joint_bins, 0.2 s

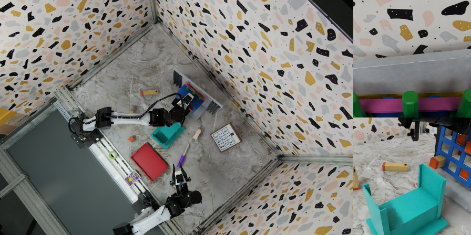R joints -14 60 36 -13 -74 -35, 262 -207 232, 46 87 -17, 89 -46 1, 28. L joints -40 128 110 -7 -46 -14, 546 18 237, 95 16 -28, 14 -99 -8, 22. Camera 289 -169 1508, 10 12 -99, 76 -65 0

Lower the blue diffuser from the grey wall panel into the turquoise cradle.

128 128 128 128 128 128 75 128 128 130 127 127 127 0
